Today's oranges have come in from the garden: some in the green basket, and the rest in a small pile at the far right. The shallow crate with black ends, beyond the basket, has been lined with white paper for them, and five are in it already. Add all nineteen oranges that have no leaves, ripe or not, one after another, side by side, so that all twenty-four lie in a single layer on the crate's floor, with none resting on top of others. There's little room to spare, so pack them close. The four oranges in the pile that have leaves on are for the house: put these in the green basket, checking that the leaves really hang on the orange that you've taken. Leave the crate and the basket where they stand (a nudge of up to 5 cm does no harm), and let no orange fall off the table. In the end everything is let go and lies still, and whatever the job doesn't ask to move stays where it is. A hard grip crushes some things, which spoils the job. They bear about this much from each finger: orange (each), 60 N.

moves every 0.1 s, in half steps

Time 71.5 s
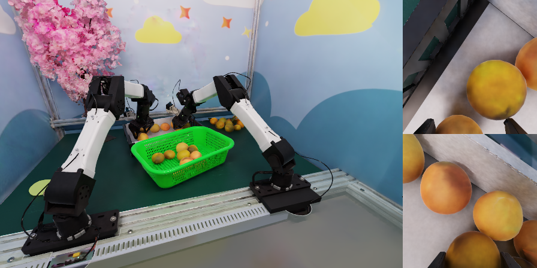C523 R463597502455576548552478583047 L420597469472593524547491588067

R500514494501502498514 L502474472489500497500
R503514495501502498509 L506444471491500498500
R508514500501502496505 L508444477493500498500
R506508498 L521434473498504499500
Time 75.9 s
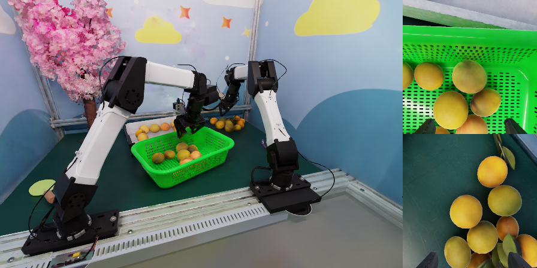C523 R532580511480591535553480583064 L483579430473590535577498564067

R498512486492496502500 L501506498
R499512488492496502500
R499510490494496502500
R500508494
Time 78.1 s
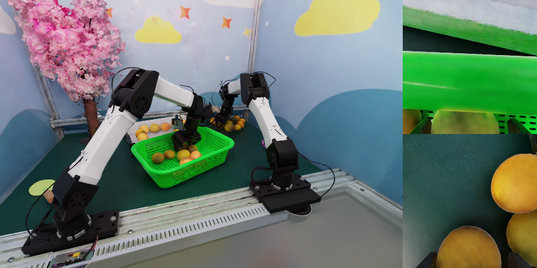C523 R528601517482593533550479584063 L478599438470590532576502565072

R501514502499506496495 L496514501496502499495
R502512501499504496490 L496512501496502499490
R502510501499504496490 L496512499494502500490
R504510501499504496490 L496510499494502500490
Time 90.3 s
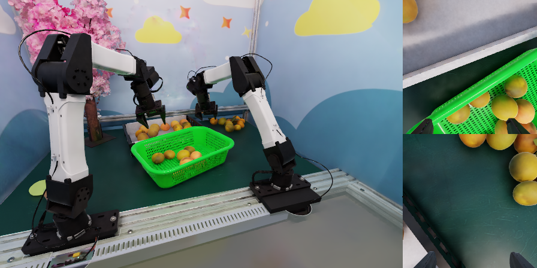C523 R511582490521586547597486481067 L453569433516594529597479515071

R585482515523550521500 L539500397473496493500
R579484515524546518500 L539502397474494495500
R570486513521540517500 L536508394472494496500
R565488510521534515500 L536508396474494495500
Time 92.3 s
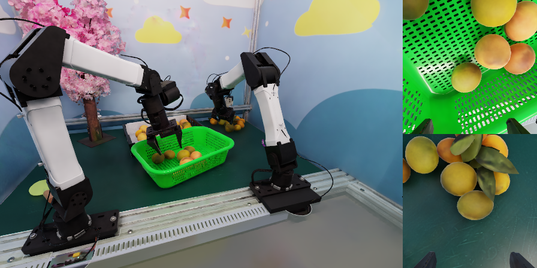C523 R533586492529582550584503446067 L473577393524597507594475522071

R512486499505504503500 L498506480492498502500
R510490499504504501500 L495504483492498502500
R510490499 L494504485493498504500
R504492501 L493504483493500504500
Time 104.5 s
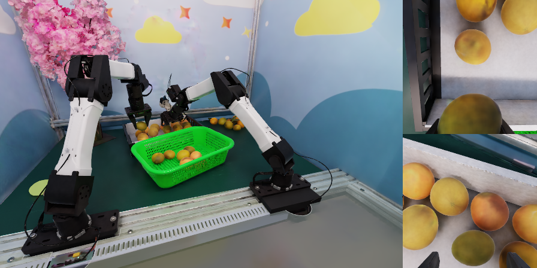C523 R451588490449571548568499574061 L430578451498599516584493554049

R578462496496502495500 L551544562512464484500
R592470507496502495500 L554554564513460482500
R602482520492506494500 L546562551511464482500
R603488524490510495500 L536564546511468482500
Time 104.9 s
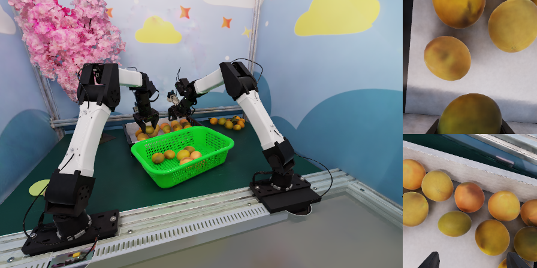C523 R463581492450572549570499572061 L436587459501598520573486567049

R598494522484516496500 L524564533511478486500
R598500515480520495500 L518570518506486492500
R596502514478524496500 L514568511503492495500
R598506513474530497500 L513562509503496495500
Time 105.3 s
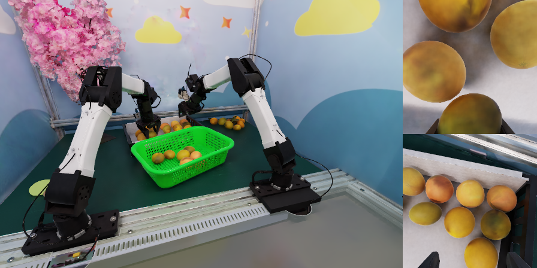C523 R476578497455574550576502565061 L437595461503597523568481571049

R599508511473534500500 L512548507
R599510511473536500500 L509540504
R597508511475538499500 L499530511
R595508512475540499500 L490522522
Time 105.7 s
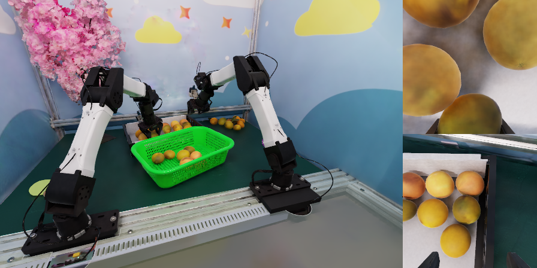C523 R489578500462578549586509551061 L440598463505597525568479570049

R594506514477542498500 L482518530
R592500517479542498500 L472514533
R589492520481542499500 L466512527495496504500
R589492520483544499500 L464514525493498504500
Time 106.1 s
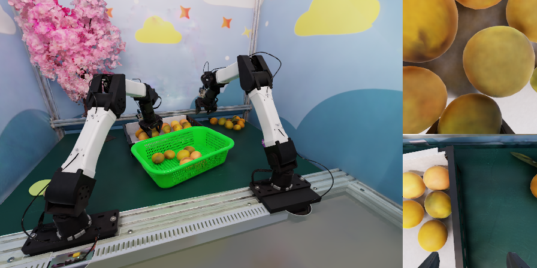C523 R501577503470582549593514534061 L438597470506596527566476571049

R587498519483544499500 L472518510491500505500
R586504517482542497500 L476524505493500504500
R584506515484542496500 L483528486495500504500
R584512515484540496500 L491528476
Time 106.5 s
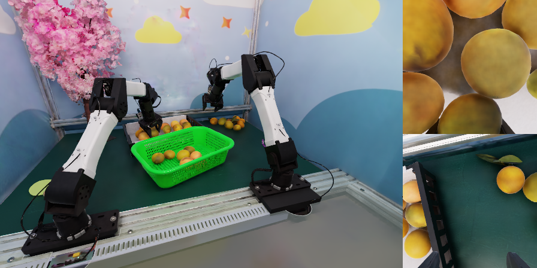C523 R511574507478583551597516515061 L438597471506597525567477570049

R583522513484540496500 L489528476495498506514
R581526514484538494500 L485524484495496506510
R579528513484538494500 L479520485495496506505
R575530514484536494500 L475520480492496507500
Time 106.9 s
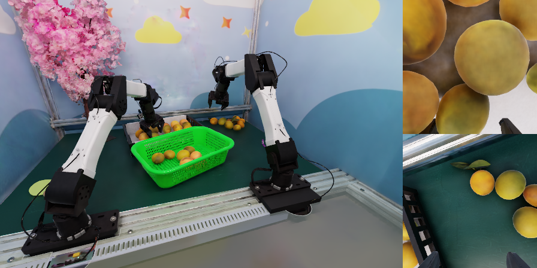C523 R521571510485584552598518499061 L439597470507596527568476569059

R572538510484534494500 L474504476492496507500
R572542510484534494500 L472490475492494507500
R571542509484532494500 L470460469492494507500
R567540510484530494500 L467432466494496508500
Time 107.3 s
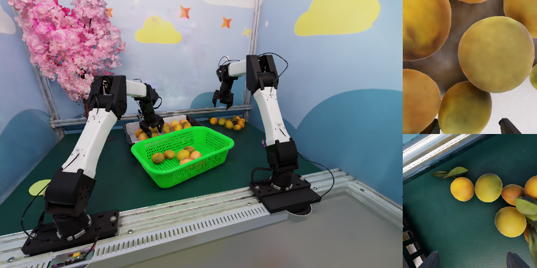C523 R528572513492585552597519485061 L439597469507597524568478570058

R556538505486524494500 L468428470496496507500
R553538503486522494500 L485408469505502509500
R552540501486522494500 L506394465509510510500
R546538501488518495500 L513408467507512510500
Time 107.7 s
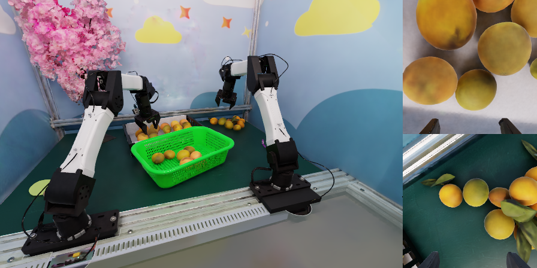C523 R533571514495586551596519477061 L436587465503597524568480571058

R549538503488518493500 L528426461506516513500
R546538501488518493500 L535452456502518514500
R546538501488518493500 L537464454500518513500
R539538499488514493500 L525468464501514510500
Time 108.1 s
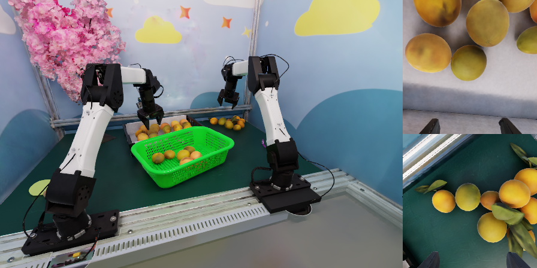C523 R537571515498586551594519472061 L441581460501597524574483565058

R537538500488512493500 L517468472505510509514
R535538500488512493500 L513470473505510509514
R533538499488512495500 L514470475505510509508
R533540499488512495500 L518470482507510508500
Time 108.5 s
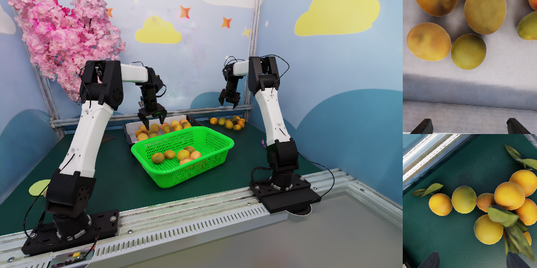C523 R539571516499586552593519470061 L444580457499597524577486562071

R532540497488510493500 L518470482506510507500
R532540497488510493500 L515472481506508507500
R530540497488510493500 L513474482506508507500
R530540497488510493500 L513472482506508507500
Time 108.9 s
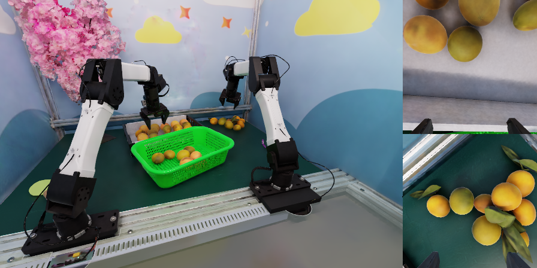C523 R540571516500586551593519468061 L446579455497597524579487560071

R530538497488510493500 L509474487506506505500
R528538496488508493500 L505476490506504505500
R526538497488508493500 L500478492505504503500
R526538497488508493500 L500478492505504503500
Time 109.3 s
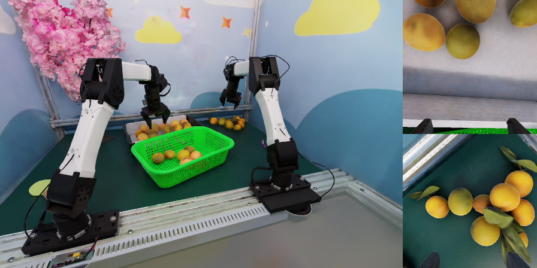C523 R540571516500586551593519467061 L447578455497597525580488558071

R526538495488508493500 L500478492505504503500
R521536494490506495500 L500478492505502503500
R515522494493504496500 L501480496
R507510496 L504486499
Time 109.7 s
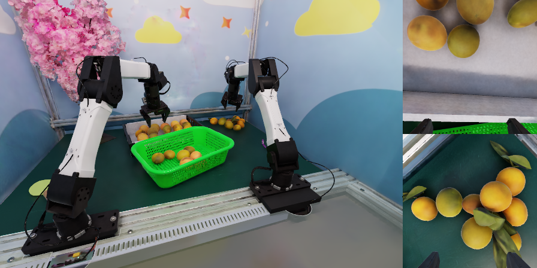C523 R543575516504588547592515464061 L447575454496596527581487558071

R501506496 L502498499
R499504498 L500506500
L498506501
hold
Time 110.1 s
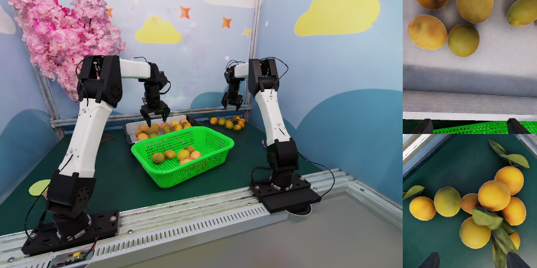C523 R544576516504588547592515464061 L447575454496596527581488557071

hold
hold
hold
hold
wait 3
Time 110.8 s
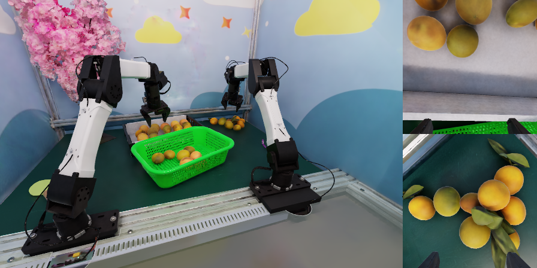C523 R544576515504588547592515464061 L447575454496596527581487557071

R507500504500504500500 L523494485502510506500
R517498508501506502500 L547486468501518512500
R524498510501510502500 L568478453503526518500
R531494512502510501500 L579466450506530519500
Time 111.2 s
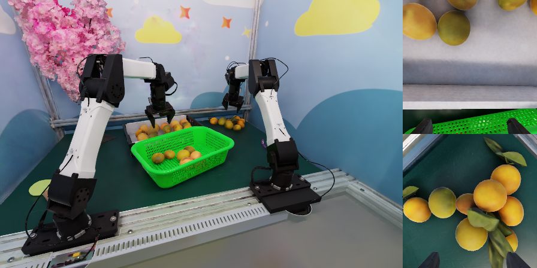C523 R546578516505589545591514461061 L455575450493596528587492549072

R529488513504510501500 L570466448506528521500
R525482514504510501500 L560474449503526524500
R520482513504508501500 L553484447501526525500
R520482513504508501500 L555490445500526527500
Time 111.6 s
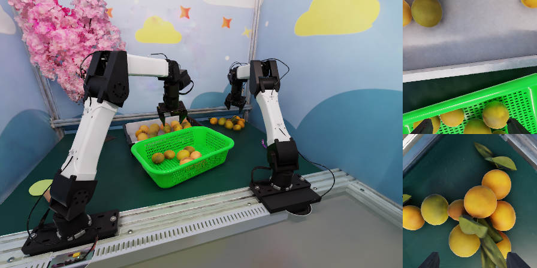C523 R549578517507589545589515457061 L469571442489594532594499534072

R520484511504506499500 L557494444500524527500
R520484511504506499500 L555498445500524527500
R517484510504506499500 L553506447499522525500
R515484508504506499500 L549514454499520525500
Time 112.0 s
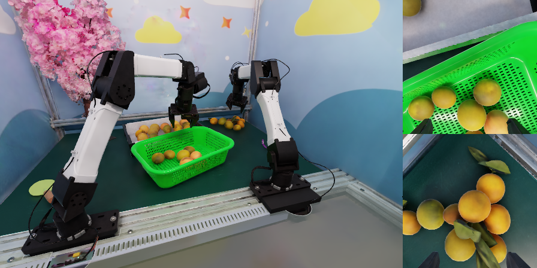C523 R552578517508589545588515455061 L480571434484592536598509520072

R510484507 L530516468497512520500
R509484508 L524526476497510518500
R509484508 L522534481497508518500
R509484508 L520538484497506518500
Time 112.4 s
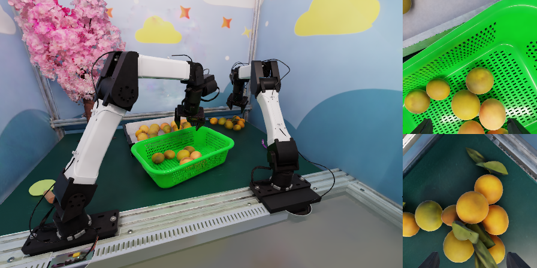C523 R552578517509589545588515455061 L486572429481591538598515513072

R509484508 L520540484496506516500
R507484508 L515534487495504512500
R507484508 L508532491495502512500
R504486507 L504532493495500512500
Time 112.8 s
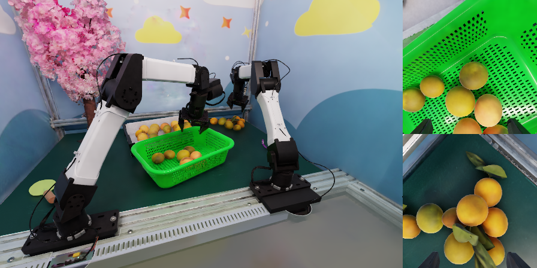C523 R553577518509588546588515454061 L489574427480590538598518509072

R505492503 L506534492495500512500
L508532491496500509500
L512530490496502509500
L509530489496500509500
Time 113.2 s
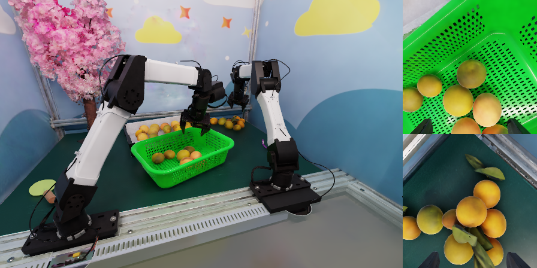C523 R553576518509588546587515454061 L491575426479590538598520507072

L506532492496500509500
L501530496496498509500
L498526499496496507500
L496526499496496507500
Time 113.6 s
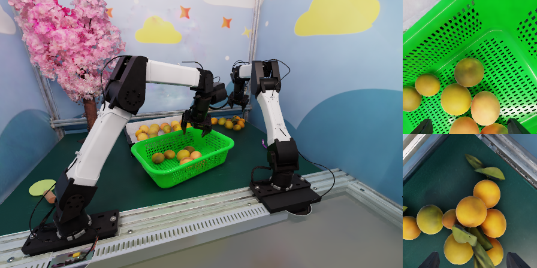C523 R553576518509588546587515454061 L492576425479590538598520506072

L498524499496496507500
L498524499498496507500
L498520499497498505500
L499508498
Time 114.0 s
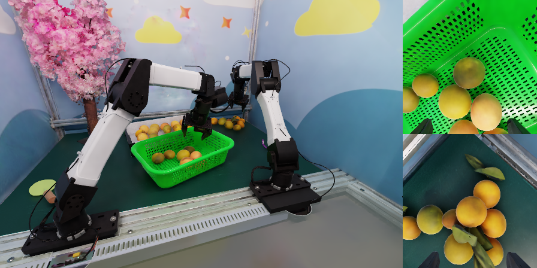C523 R553576518509588546587515454061 L492579425476590537597523507072

hold
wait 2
R502526514 L491524511
R505552526 L484550523
R508566533 L477568529
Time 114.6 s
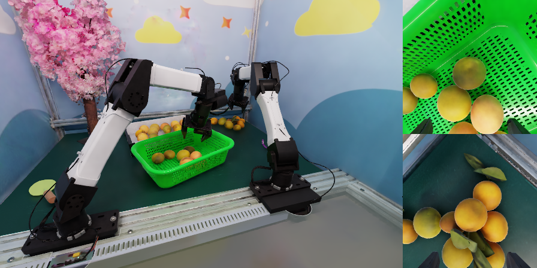C523 R554580520510589545587514453061 L491583426475590536597524508072

R508564535 L477572536
R506556542 L481574541
R502548549507498502500 L485576542
R499538548509498502500 L490570536
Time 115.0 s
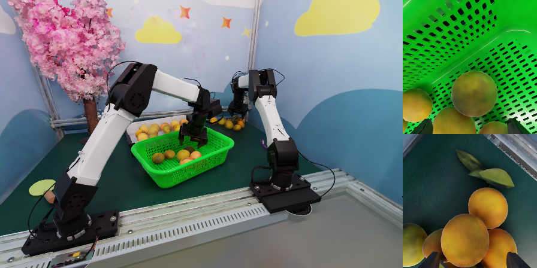C523 R556592525511589544587513452061 L487593430474590536597524509072

R499536538507498502500 L492560531
R497524526505496503500 L495544524
R499520517 L495532518
R497514511 L495524512
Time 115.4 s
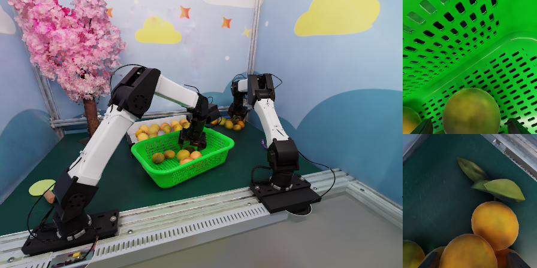C523 R557596529511588546586515452061 L486598434475589537597523509072

R493510506 L496520507
R493508504501496502495 L495518504498502501495
R492506502501496502495 L494516502498502501495
R492506502501496502490 L494514502498502501490
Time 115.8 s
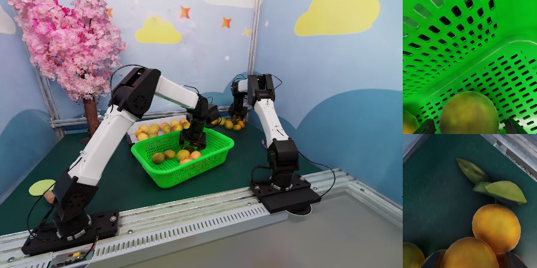C523 R557596530510588547586515452055 L486599434476589538597523508066

R492506500501496502490 L494514502498502501490
R494506500498496501490 L494512500498502501490
R495506497498498501490 L494508502498502501490
R496490493498498501490 L501488498498500501490
